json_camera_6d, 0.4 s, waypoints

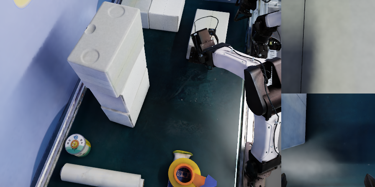R 473 -402 1046, -26 34 90, 25 -88 40, 95. L 298 -166 978, 27 -16 95, 95 20 -24, 95. Camera 896, -10 -43 -90
{"right": {"position": [0.473, -0.402, 1.046], "rotation": [-0.931, -0.334, -0.146, 0.252, -0.879, 0.405], "gripper": 0.095}, "left": {"position": [0.298, -0.166, 0.978], "rotation": [0.152, -0.967, -0.202, 0.951, 0.199, -0.238], "gripper": 0.095}}

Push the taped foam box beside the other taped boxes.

{"right": {"position": [0.473, -0.402, 1.046], "rotation": [-0.928, -0.342, -0.148, 0.256, -0.874, 0.413], "gripper": 0.096}, "left": {"position": [0.318, -0.288, 1.018], "rotation": [0.092, -0.913, -0.396, 0.961, 0.186, -0.205], "gripper": 0.096}}
